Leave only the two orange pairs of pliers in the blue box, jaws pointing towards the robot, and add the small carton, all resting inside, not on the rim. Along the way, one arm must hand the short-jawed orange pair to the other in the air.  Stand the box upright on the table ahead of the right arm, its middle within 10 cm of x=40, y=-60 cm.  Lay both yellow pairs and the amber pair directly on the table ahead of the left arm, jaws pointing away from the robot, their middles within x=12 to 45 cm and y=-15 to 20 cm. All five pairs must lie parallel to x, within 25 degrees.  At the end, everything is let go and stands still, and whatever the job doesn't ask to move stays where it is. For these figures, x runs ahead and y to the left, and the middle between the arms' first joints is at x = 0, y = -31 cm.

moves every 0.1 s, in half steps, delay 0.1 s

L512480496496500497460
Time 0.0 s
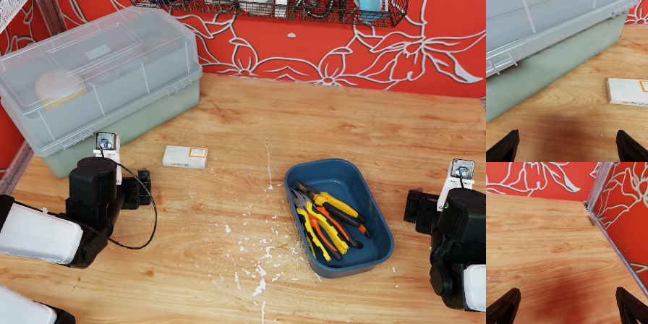C551 R599659356542536583591479463095 L438664374492544589600508505096

L521462491493498493460
L548432484488496485460
L566418479486494482474
L569440469477490481484
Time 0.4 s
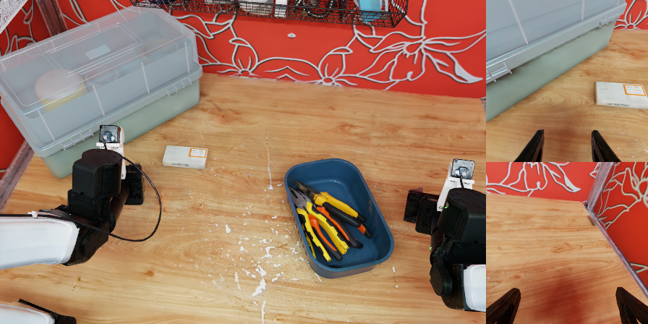C551 R599659356542536583591479463095 L444656373497546589600503502041

L557470458467488482500
L549488455464484485500
L524496465472484489500
L526484468478484489500
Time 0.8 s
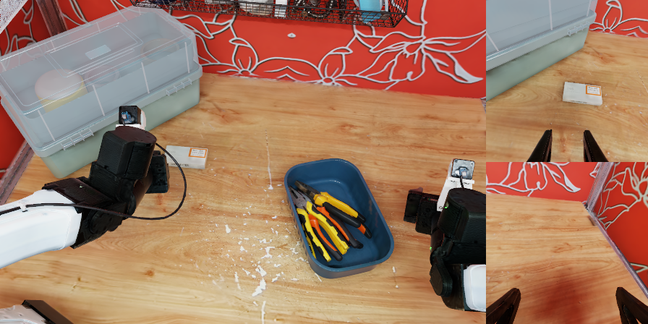C551 R599659356542536583591479463095 L458648369503555584600493501032

L532480468478484489500
L552464469478486487500
L540470479485488490500
L531476476483486490500
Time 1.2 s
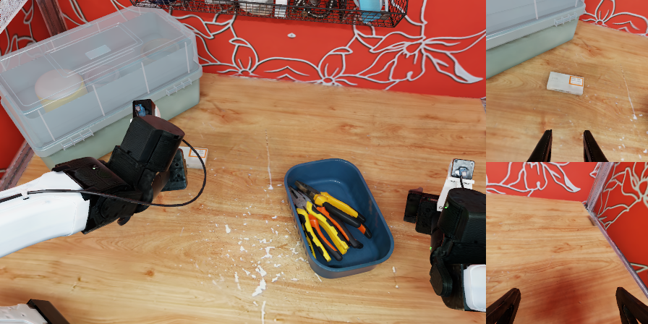C551 R599659356542536583591479463095 L467643365505562578599486504032

L533478472481486490500
L550466469480488486500
L539470477487490490500
L537480475485488490500
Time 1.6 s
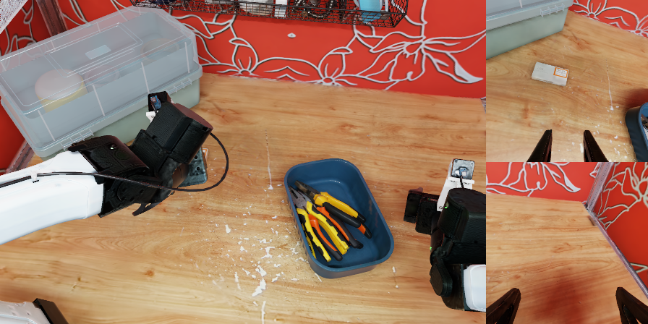C551 R599659356542536583591479463095 L476638361508568573598480508032

L545488470480488488500
L562482468478488487500
L545484474484490488500
L545498474482490486500
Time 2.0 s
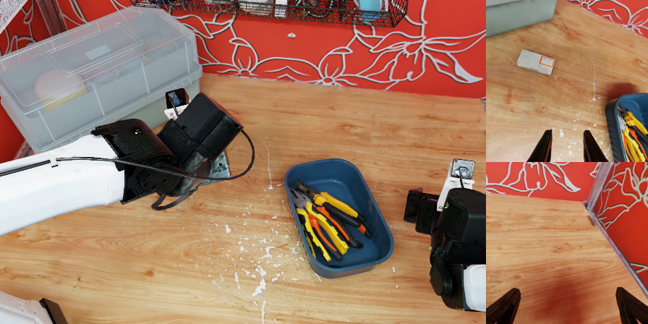C551 R599659356542536583591479463095 L486635357511573568596474512032

L548512470480490486500
L570514467476490483500
L555508473482494486500
L551514473482492484500
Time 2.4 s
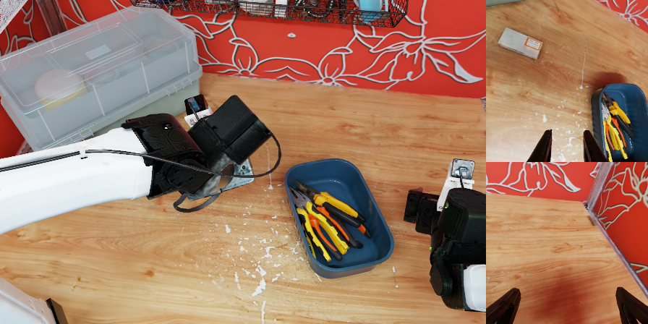C551 R599659356542536583591479463095 L496637353515578561594469517032

L553522473482492482500
L571530471479492480500
L557524476484494484500
L560520478484492482500
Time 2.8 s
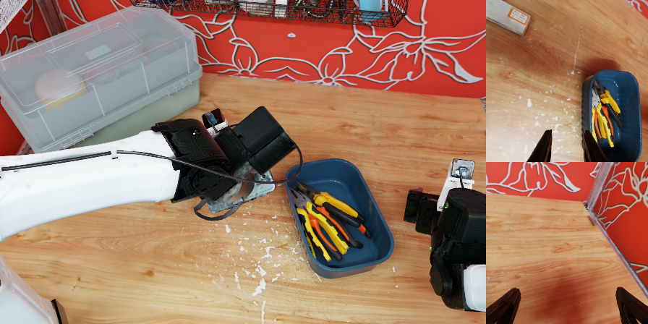C551 R599659356542536583591479463095 L504642349519582554591465522032

L566516479485492478500
L582520477483492476500
L564516482488494481500
L566518481486494482500
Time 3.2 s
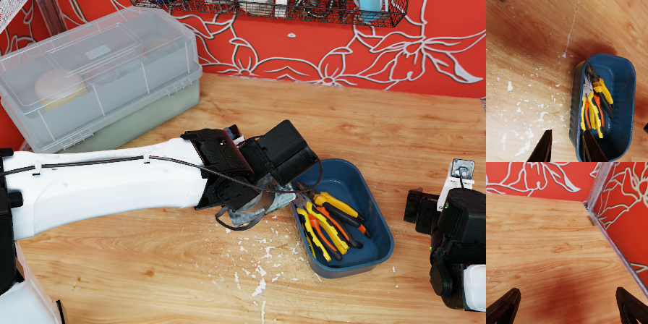C551 R599659356542536583591479463095 L513646345524585548588460527032

L570518479485492478500
L580520478483492476500
L566518479486494482500
L560512482486494484500
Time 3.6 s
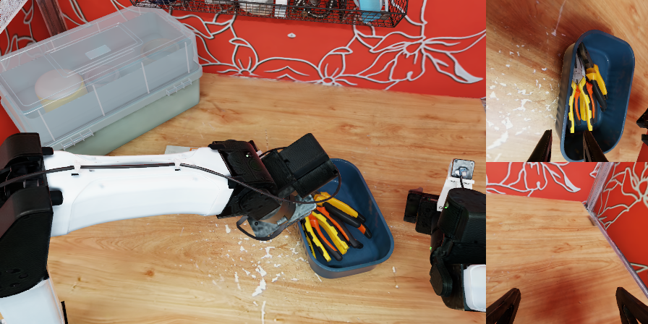C551 R599659356542536583591479463095 L522651341529586542584456532032

L553508487488494483500
L549506490490496485500
L543510488490496487500
L537506491493498489500
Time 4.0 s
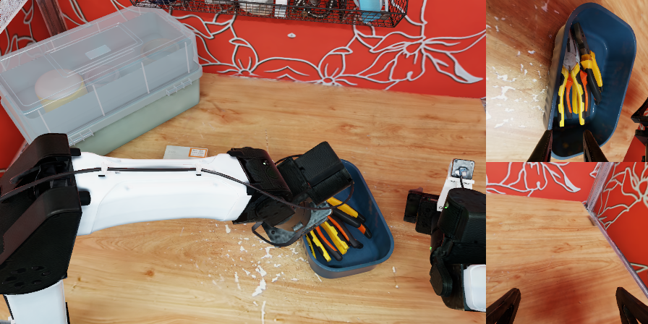C551 R599659356542536583591479463095 L529654339534586538580453537032

L533504494495498491500
L531500494495498491500
L529500494495498493500
L529502494495498493500
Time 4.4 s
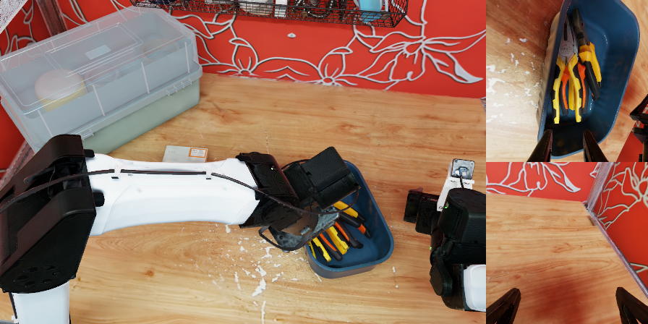C551 R599659356542536583591479463095 L532656338537586535578451538032

L528502494495498493500
L522502497497498494500
L516498500
L512496500
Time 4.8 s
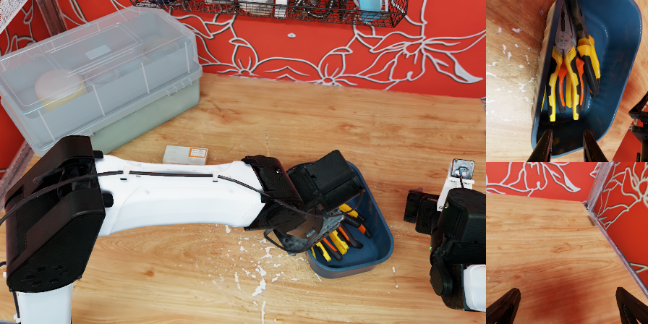C551 R599659356542536583591479463095 L535657337538586534577450540032

L512496500
L510496501
L508498501
L504500499
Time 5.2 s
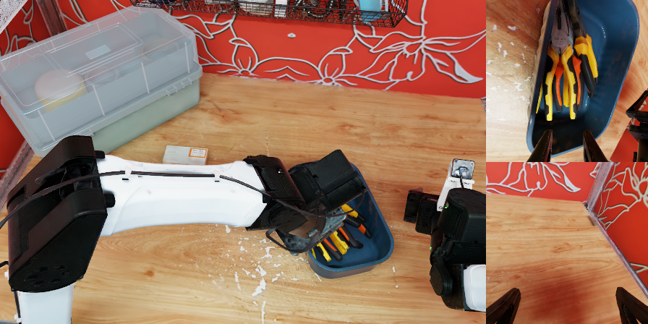C551 R599659356542536583591479463095 L536656337539585534576449540032

hold
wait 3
L504508518500498500500
L509514535500496498500
L517532540
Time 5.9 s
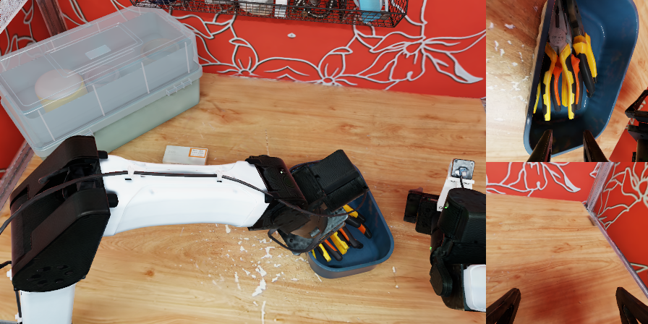C551 R599659356542536583591479463095 L537657337540585534576449540032

L521546540
L522548531
L525542521
L516520516
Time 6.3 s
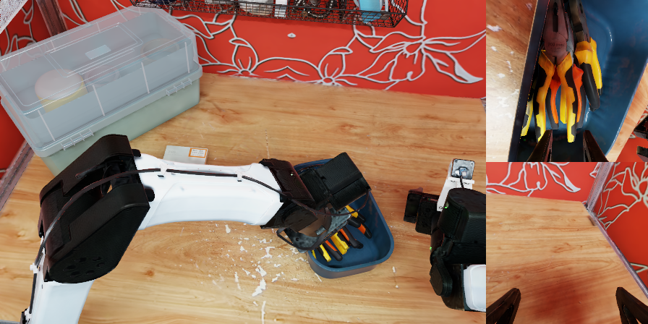C551 R599659356542536583591479463095 L540665341538586533575450543032

L516512518
L514510518
L514516518
L506516515
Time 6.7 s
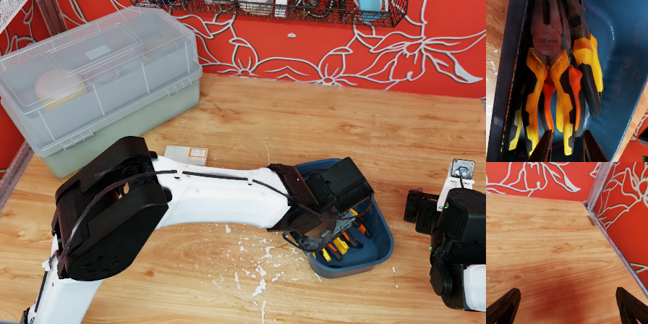C551 R599659356542536583591479463095 L543668343540585534575449542032

L504514514
L504510516
L506512515
L504516516
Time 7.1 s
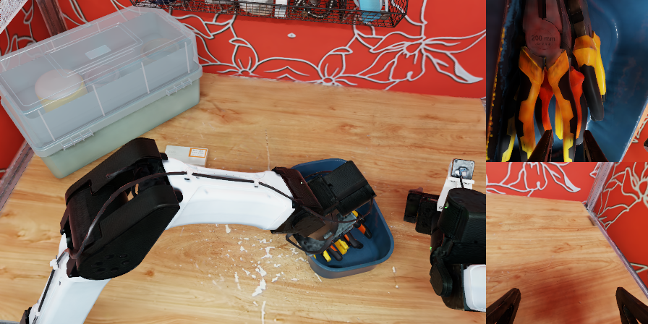C551 R599659356542536583591479463095 L545670343540585534575449542032

L504518516
L502510514
L500504514
L498500512
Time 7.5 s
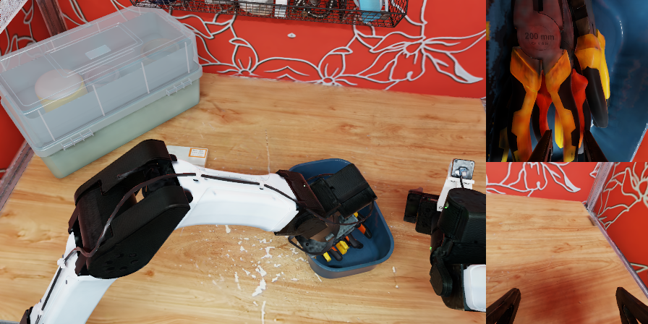C551 R599659356542536583591479463095 L546673344540585534575449542032

L497498510
L495500511
L495500511
L495500509
L497500504
hold
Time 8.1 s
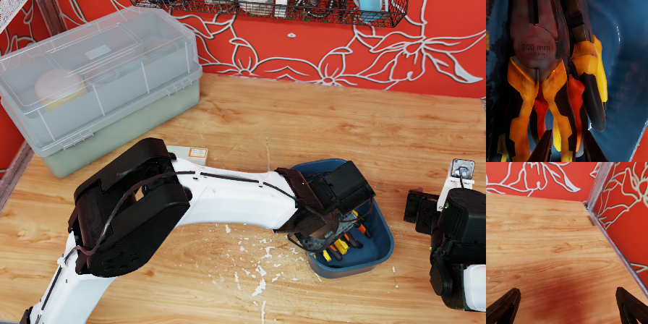C551 R599659356542536583591479463095 L545673345540585534575448542032

hold
hold
L500502500500500500468
L500502500500500500468
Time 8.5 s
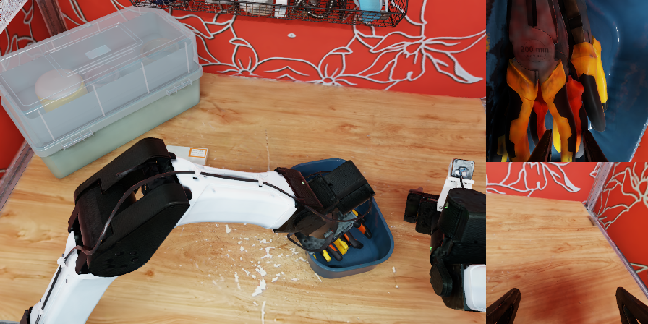C551 R599659356542536583591479463095 L545672345540585534575448542023

L500502498500500500488
L498502498500500502487
L498502498500500502487
L498502498
L498502498
L498494498492500515490
L496486497484498530490
L494478497477498543490
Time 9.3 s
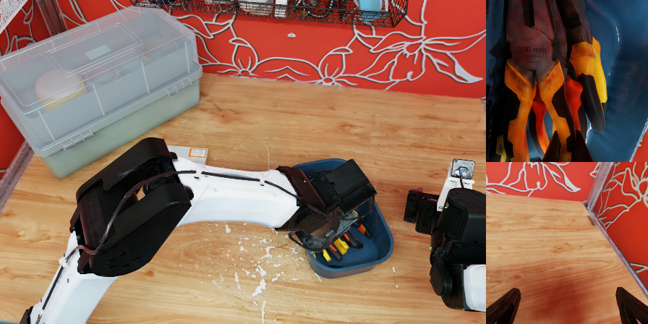C551 R599659356542536583591479463095 L546672346537587533577452542014

L491470495476498546490
L487460494477498541490
L481452492479498539490
L471434492487496526490
